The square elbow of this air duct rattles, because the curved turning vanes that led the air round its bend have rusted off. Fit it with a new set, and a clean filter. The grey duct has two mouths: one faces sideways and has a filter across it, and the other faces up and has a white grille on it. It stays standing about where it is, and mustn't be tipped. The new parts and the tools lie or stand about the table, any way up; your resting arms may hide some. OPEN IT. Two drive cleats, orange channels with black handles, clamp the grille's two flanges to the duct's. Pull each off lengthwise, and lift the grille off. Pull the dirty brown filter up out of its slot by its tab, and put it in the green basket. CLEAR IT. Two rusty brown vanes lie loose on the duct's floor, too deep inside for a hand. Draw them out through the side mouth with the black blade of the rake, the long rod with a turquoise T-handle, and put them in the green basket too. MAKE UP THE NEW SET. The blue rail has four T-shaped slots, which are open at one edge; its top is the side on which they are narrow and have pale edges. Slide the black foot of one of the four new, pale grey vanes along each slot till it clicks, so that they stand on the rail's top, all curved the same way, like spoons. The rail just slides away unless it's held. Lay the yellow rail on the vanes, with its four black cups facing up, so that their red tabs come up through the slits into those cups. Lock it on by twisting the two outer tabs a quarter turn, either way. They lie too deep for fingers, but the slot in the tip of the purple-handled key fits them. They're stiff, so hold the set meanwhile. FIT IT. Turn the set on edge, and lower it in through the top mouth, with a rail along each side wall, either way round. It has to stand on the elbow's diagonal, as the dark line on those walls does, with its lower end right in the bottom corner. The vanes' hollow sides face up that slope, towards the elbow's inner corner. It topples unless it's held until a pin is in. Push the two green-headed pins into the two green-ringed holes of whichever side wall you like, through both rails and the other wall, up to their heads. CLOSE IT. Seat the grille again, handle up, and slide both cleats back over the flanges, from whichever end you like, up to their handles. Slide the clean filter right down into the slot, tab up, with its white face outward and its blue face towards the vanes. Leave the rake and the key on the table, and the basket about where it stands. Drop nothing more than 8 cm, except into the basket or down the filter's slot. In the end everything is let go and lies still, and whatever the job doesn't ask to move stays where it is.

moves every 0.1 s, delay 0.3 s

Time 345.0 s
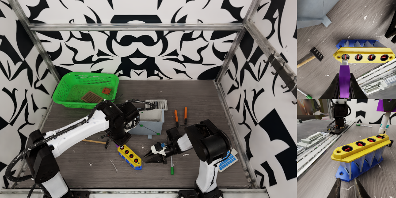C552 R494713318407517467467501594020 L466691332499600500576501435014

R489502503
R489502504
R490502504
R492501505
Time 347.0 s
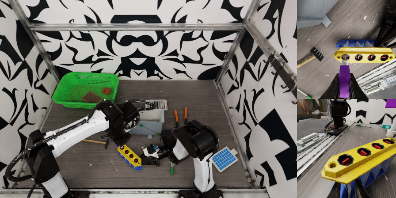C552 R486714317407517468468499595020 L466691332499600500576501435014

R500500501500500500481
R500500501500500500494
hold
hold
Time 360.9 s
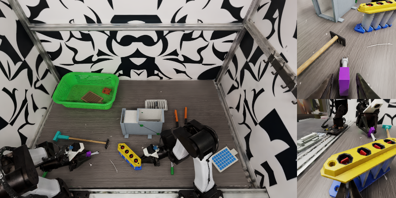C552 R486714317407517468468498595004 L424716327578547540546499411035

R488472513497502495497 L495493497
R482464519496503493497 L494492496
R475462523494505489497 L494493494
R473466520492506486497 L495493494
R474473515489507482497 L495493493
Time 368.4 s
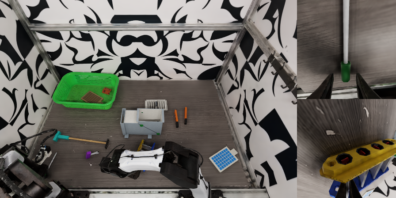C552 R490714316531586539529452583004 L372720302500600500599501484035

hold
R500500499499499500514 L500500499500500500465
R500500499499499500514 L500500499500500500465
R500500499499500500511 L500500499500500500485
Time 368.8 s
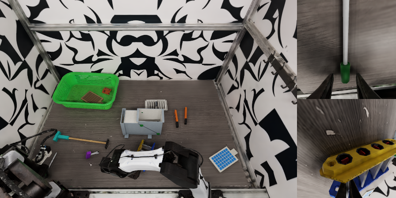C552 R490714316531586539529452583004 L372720302500600501599500484035

L500500500500500500488
L500500500500500500488
L500500500500500500488
hold
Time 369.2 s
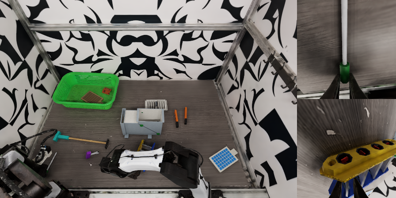C552 R490714316531587539528452583016 L372720302500600501599500484013

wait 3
R499500500501499502500 L504491510500505499490
R499500500502498504500 L509481519500509497490
R499500501503498505500 L512475531500512496490
R496496502504497507500 L510473538499511497490
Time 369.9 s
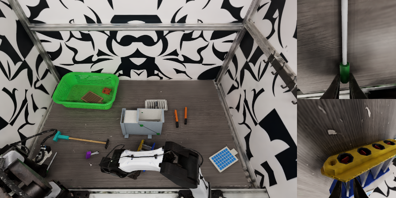C552 R490715315531587539528453584016 L372720302500600501599500484013

R492492504504497509500 L511476538498510497490
R491491504505497509500 L514480537497508497490
R491492504505497509500 L515482537497506498490
R492493504505496508500 L516484538497505499490
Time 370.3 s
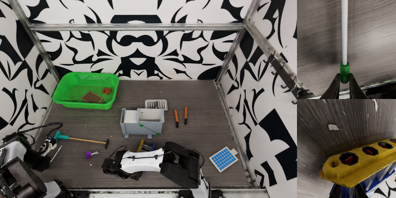C552 R491717315530587539528453584016 L376714314503600500594498467013

R492493504506496508500 L517486538497504500490
R491492504506496508500 L518489538498503501490
R490491504506496508500 L518490538498502502490
R490491504506496508500 L519493537499501502490
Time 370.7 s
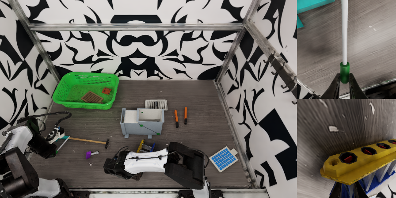C552 R491717315525588540529453584016 L382710327504600497590495457013

R491491504506496508500 L520495538500500503490
R491491504506496508500 L521496537500500503490
R491491504507496508500 L523498537501499504490
R490491504507496509500 L523500537502499504490
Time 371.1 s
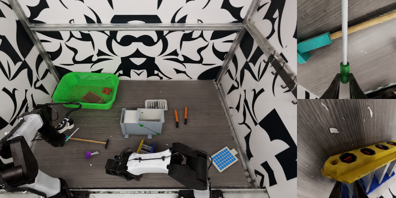C552 R491717315520588543529453583016 L389709339503600496587495452013

R491491504507497509500 L523502536502498504490
R490491504506497509500 L524504536503498504490
R489491504506497509500 L525506537504497504490
R490491504506497508500 L525507535505497504490
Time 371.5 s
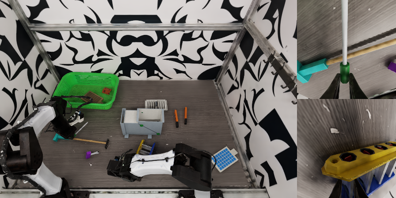C552 R491717315516588545529452583016 L398710348503600495586495449013

R490491504506497507500 L516504528505497504490
R490491504506497507500 L513505523505497503490
R491491504506497507500 L511506520505497502490
R492490503506497507500 L512507520504498502490
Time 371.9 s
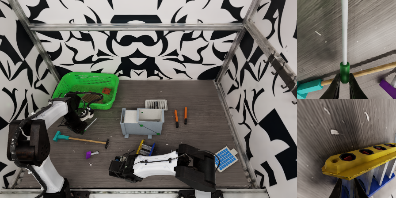C552 R490717316512587547529452582016 L409714357502600496586496448013

R491490504505498507500 L512507519504499502490
R491491503504498507500 L509505518504499502490
R493494503504499505500 L506502517504499502490
R496495503503499504500 L502502515504499502490
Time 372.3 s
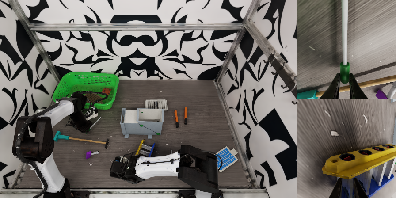C552 R490716316508587550529451582016 L413718360501600496586497450013

R496495502503499503500 L501503513504499502490
R497497501 L500505511503499502490
R498499500 L500507509
R500500500 L500509506
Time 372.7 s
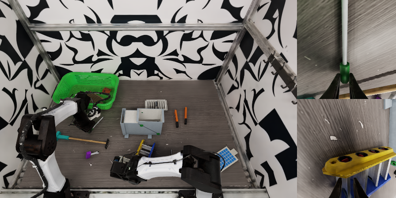C552 R488715317504586552531450581016 L415719361501600498587498450013

L499506505
L499504504
L499503503
L499503502
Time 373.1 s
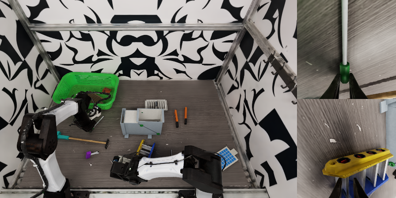C552 R488715317503585553531449580016 L415720363501600499587498450013

L499504502
L498503502
L498503502
L499503502
L499503502
R501500500499500500484 L499503502500500501522
R501500500499500500484 L499503502500501501522
L499503502500501501518
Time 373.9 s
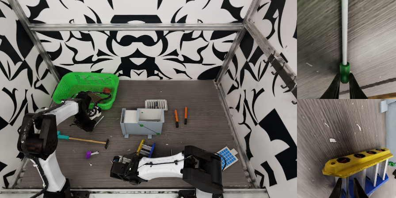C552 R488715317503585553531449580016 L415721363501600500587499451013

hold
L499497502
L499497501
L500497501
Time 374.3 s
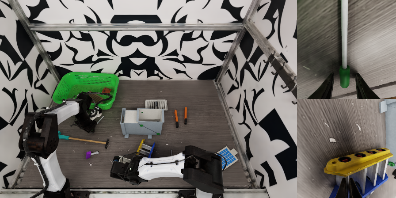C552 R488714317502585553530449580004 L415722363501600499587499451034

L500497501
L500497501
L500497501
L500497501
L500497501
L500497501
L500497501
L500497501
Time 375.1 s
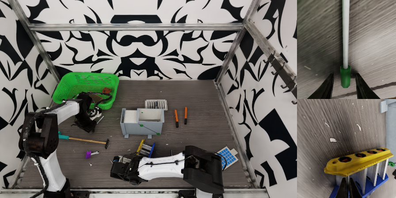C552 R488715316502585553530449581004 L415722363500600499587499450034

L500497501
L500497501
L500497501
L500497501
L500498501
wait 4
